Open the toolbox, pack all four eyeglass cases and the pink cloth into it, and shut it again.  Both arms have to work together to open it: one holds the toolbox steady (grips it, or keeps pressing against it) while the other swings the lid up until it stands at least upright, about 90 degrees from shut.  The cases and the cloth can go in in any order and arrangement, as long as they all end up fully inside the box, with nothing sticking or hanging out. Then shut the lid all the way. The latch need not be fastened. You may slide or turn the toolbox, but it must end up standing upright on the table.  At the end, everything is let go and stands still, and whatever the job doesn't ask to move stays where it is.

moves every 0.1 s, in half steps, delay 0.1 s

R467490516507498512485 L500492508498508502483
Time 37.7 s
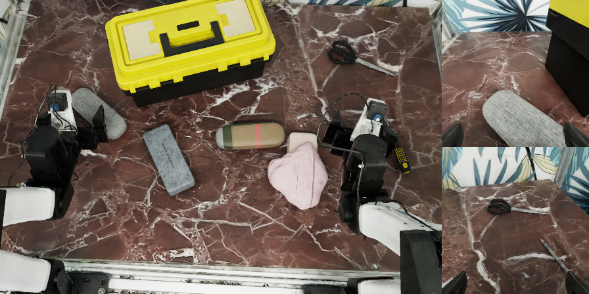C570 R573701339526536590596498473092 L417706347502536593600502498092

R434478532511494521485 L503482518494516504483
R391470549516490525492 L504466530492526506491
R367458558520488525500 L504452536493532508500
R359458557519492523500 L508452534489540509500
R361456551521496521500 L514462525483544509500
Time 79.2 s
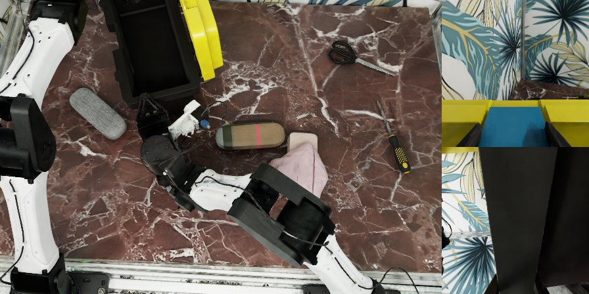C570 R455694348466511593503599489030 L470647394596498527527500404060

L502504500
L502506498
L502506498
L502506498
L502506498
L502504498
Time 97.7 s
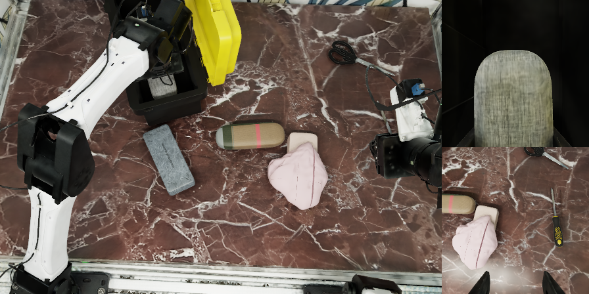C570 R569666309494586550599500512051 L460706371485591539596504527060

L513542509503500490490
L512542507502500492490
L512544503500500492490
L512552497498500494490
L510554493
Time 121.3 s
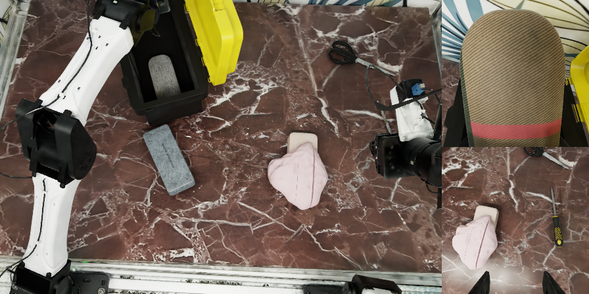C570 R569666309494586550599500512051 L453680406480560577597499525058

L502490498
L502490498
L502492498
L500492498
L500492498
L502494496
L500496496
L500496496
L498496498
L500496498
L498496498
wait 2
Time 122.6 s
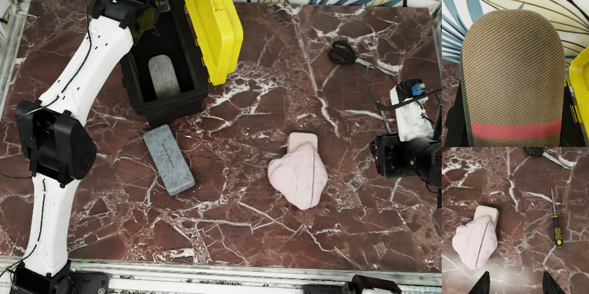C570 R569666309494586550599500512051 L453679406481560578597498525058

hold
hold
L500504498
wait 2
L496526500
L494550500498498502490
L496576502
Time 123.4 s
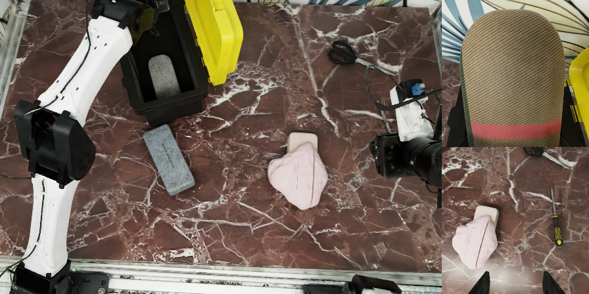C570 R569666309494586550599500512051 L452681405480560577597499526058

L500590506
L502594508
L503588512506500498490
L505576516510500495490
L505576518510500495490
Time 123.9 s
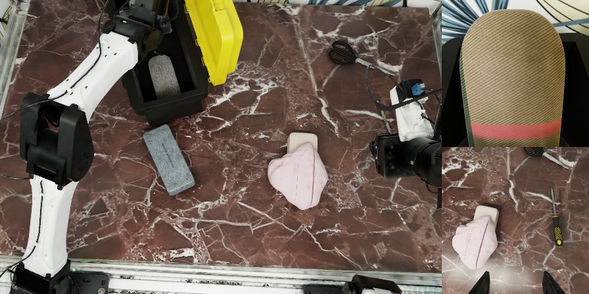C570 R569666309494586550599500512051 L452698404479562576597501526058

L505578514508500498490
L503582512
L502582508496500498490
L502584504488500497490
L502584500480500497490
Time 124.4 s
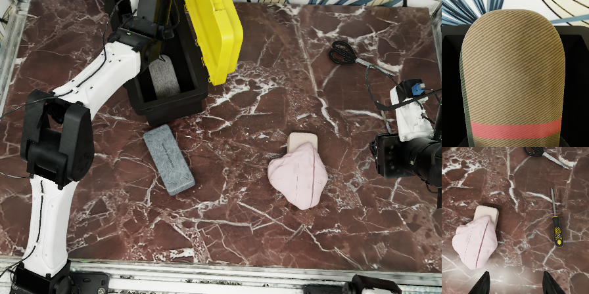C570 R569666309494586550599500512051 L452702406480559578597498526058

L502580498472500494490
L502576494467500492490
L499576490463500492490
L495584484461500492490
L493594480458500495490
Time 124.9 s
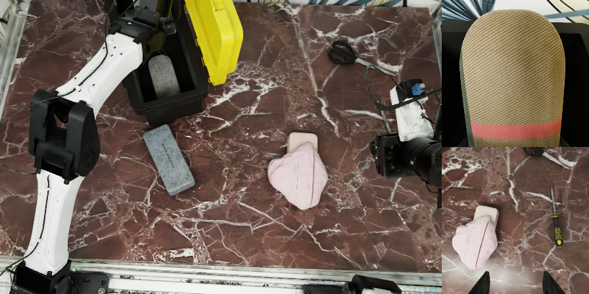C570 R569666309494586550599500512051 L454702407483566573596496527058

L491598479460502496490
L491596479464502496490
L491592477470500498490
L493584480476500497490
L495578486480500499514
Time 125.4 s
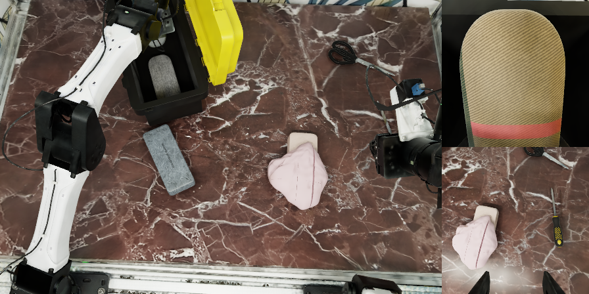C570 R569666309494586550599500512051 L453705405484574565596497527058

L496572492484500499511
L496564492486500499507
L493552490488500501500
L496530492492500500500
L500514496
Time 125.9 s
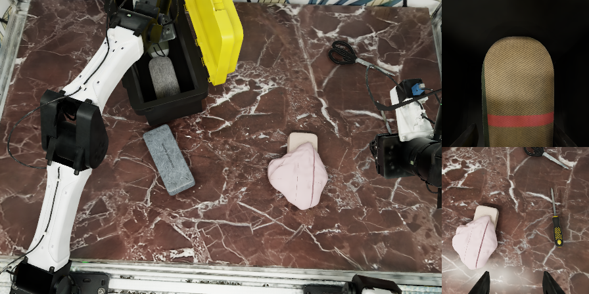C570 R569666309494586550599500512051 L453713405485578560596498527068

L502506496
L500504498
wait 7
L500488500506500504500
L500474502514500505500
L498440504529500508500
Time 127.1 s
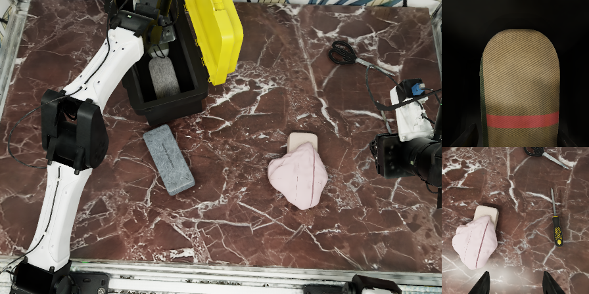C570 R569666309494586550599500512051 L453717404484579559596499527068

L497384512545500511500
L500324528555500511500
L500290538559500508500
L502282538548498505500
L501298524534498504500
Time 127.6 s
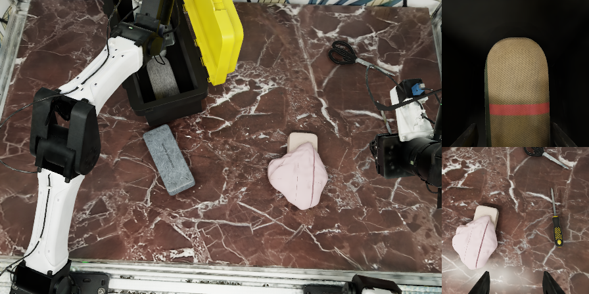C570 R569666309494586550599500512051 L451705404480568571596500527068

L502318506524498499500
L499334488518500497500
L505362452508498494500
L514372427502496492500
L529388390493492488524
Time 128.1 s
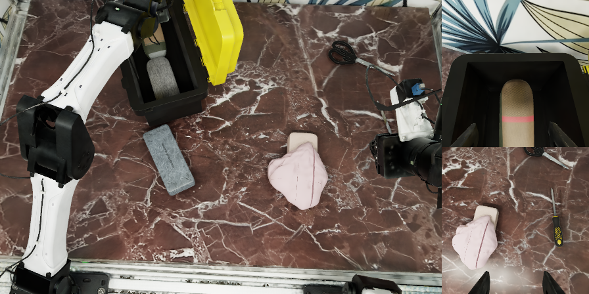C570 R569666309494586550599500512051 L452684401480565573596498528073

L539408357485490489524
L538442333477486491513
L531468324472484494500
L521486320472482494500
L515492321474482494500
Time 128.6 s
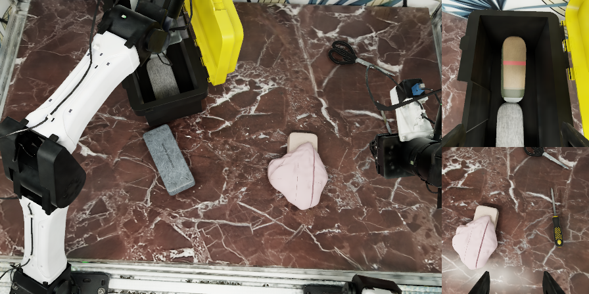C570 R569666309494586550599500512051 L461680374481577560595499532091

L511496323478484493500
L513494327485486489500
L512504333491490485500
L512516339493492480500
L511536355497492476500
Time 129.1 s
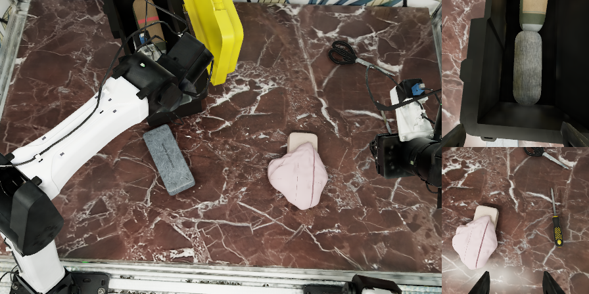C570 R569666309494586550599500512051 L464688339479587545593504536091

L514554373500492474500
L514570405501488480500
L518574433503486484500
L520560471505486490500
L517550487504486496500
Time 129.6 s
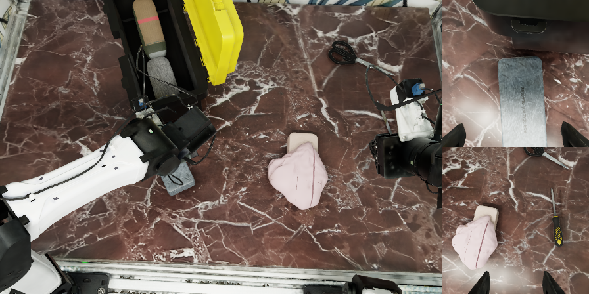C570 R569666309494586550599500512051 L465705318481590540592502540091

L514526499504490498500
L508510500504494498500
L504494500506498498500
L502488498
L500490496
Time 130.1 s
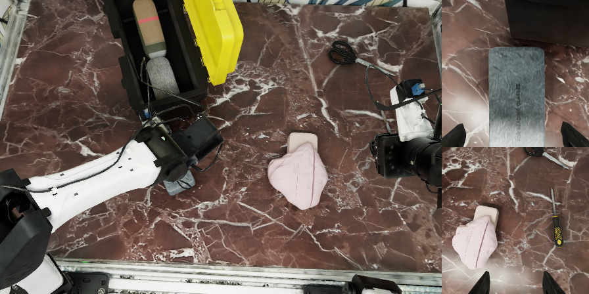C570 R569666309494586550599500512051 L467709319481590539590500543091

L498490496
L498488498
L496486500
L496486502
L498488500
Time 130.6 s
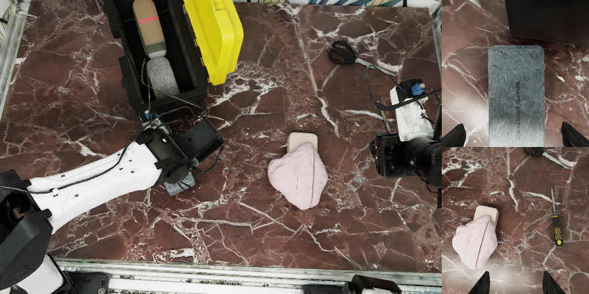C570 R569666309494586550599500512051 L467709318481589540590500543091

L498492500
hold
hold
hold
L496526502
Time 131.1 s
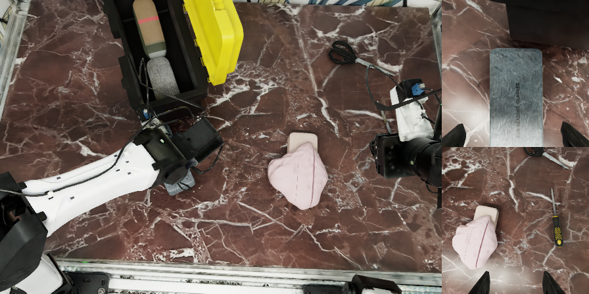C570 R569666309494586550599500512051 L466708318481589541590499543091

L496550504498500500500
L497564508
L503566514
L505562518
L503556520
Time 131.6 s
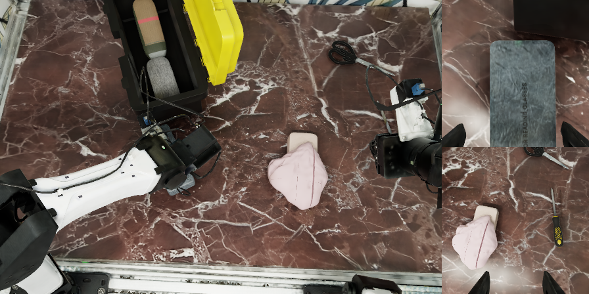C570 R569666309494586550599500512051 L466716318481589541590500543091

L503540518
L503530514
L503522510496502500492
L498522506496500502492
L498522506494500502483
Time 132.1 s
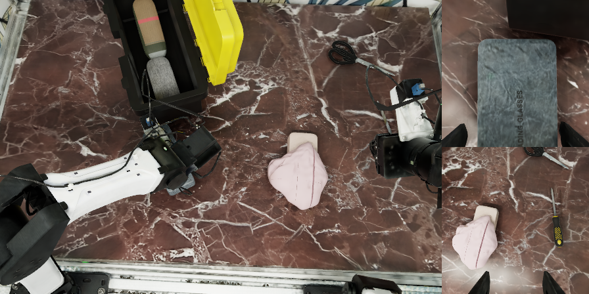C570 R569666309494586550599500512051 L466718319482589542590498543084

L498522506494500502483
L498516504496502502483
L502506502498502500483
L504502500498502498483
L504502500498500498492
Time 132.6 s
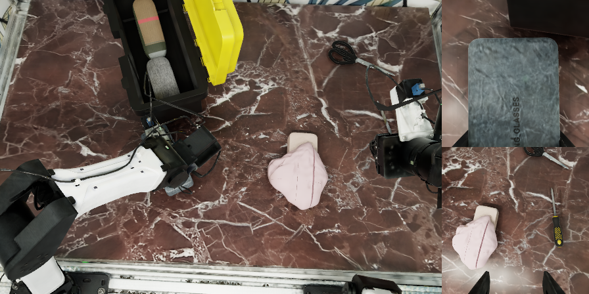C570 R569666309494586550599500512051 L466721320480589541590500543065

L504502500498500498492
L502502500498500498492
hold
hold
hold
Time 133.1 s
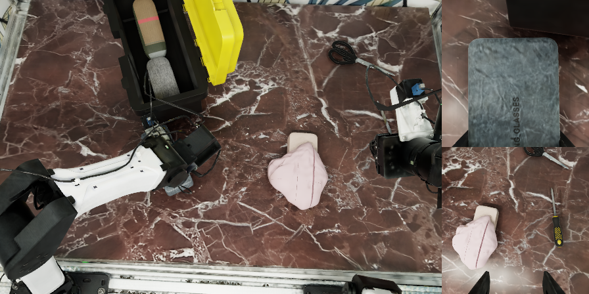C570 R569666309494586550599500512051 L466721320481589540590500543065

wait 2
L502482500
L502462500
L509434485492504502490
L512408473488510507490
L521380455493516518490
L526362436500520528490
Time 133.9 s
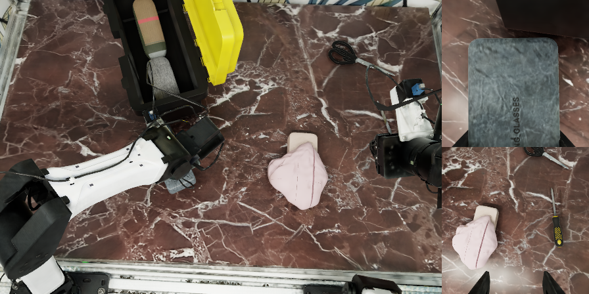C570 R569666309494586550599500512051 L469713319481592535591504541065

L520358443508522532490
L502364464516518533490
L468378508518510529490
L452384539518506525490
L441390578513504515490
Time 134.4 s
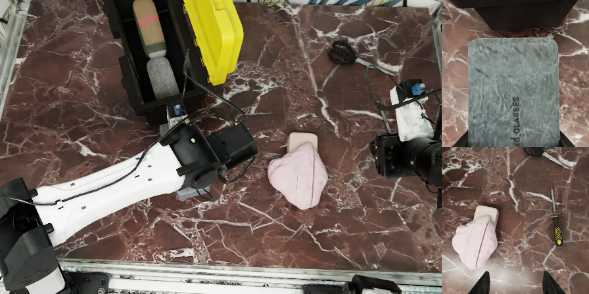C570 R569666309494586550599500512051 L477691314478589541595511528065

L434394606511504509490
L428408629508506503490
L432424634506508500490
L444450638506512498490
L459466641508514494490
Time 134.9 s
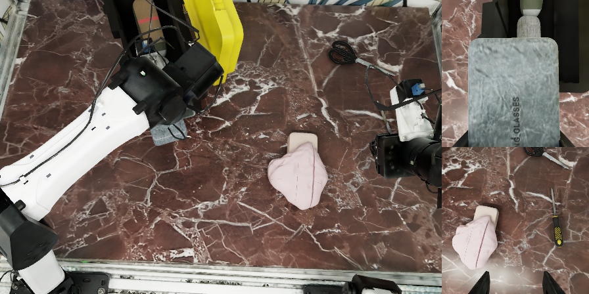C570 R569666309494586550599500512051 L464675340479587544595506532065

L476488638510514493490
L494502637512512493490
L511522620510510493490
L520538603508508494490
L518540571504506494490
